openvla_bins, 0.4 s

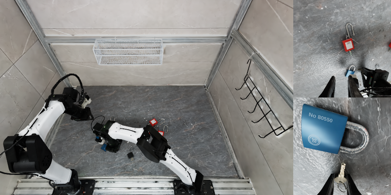R -184 310 874, 0 64 76, 26 -74 62, 18. L -331 123 832, 29 45 85, 96 -10 -28, 23. Camera 880, 0 -65 -76

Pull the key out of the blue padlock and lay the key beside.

130 125 126 130 129 127 87 127 128 128 128 127 128 62
